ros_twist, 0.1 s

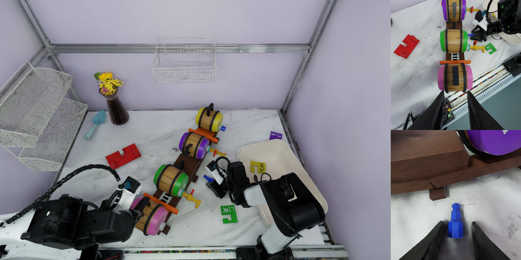R 300 -135 13, 52 55 -65, 73 -68 0, 46. L 88 123 251, 51 -31 -81, -49 -87 2, 40. Camera -126 -55 884, 64 -1 -77, -2 -100 0

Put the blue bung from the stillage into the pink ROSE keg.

right_twist: {linear: {x: 0.009, y: -0.001, z: 0.006}, angular: {x: 0.00, y: -0.03, z: -0.02}}
right_gripper: {position: 0.042}
left_twist: {linear: {x: 0.000, y: 0.000, z: 0.000}, angular: {x: 0.00, y: 0.00, z: 0.00}}
left_gripper: {position: 0.040}
